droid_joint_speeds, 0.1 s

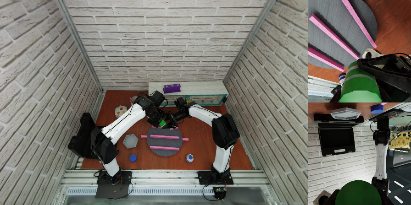R joints 26 111 81 -47 -77 105, 271 14 175, -38 90 -22, -92 -38 5, 44. L joints -40 98 98 -69 13 -93, 267 24 208, 10 -39 -92, 75 -57 32, 45. Camera -117 65 879, 63 0 -78, 0 -100 0

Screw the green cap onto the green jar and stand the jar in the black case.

[-0.01, 0.01, 0.00, -0.02, 0.00, -0.02, 0.55, 0.01, 0.02, 0.02, -0.02, 0.00, 1.62, 0.62]
